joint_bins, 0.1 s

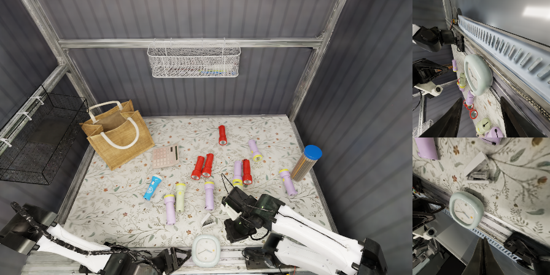R joints 50 51 37 -63 -20 34, 54 -145 95, -14 39 -91, 30 -86 -42, 0. L joints -109 64 11 13 -32 68, -4 21 55, 29 -79 -54, -16 51 -84, 60. Camera -124 -66 872, 64 0 -77, -2 -100 -1

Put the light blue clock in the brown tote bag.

131 130 120 139 129 132 0 129 136 127 138 129 129 169
